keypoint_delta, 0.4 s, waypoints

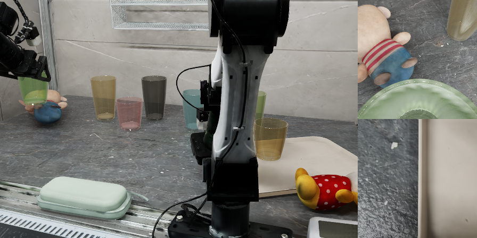R 73 384 813, -9 88 47, 97 -2 23, 6. L -412 225 1070, 24 67 70, 95 0 -32, 83. Camera 403, 0 31 95, 100 0 0

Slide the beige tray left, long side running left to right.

R442490487503501498491501496 L500500500462500513538500487
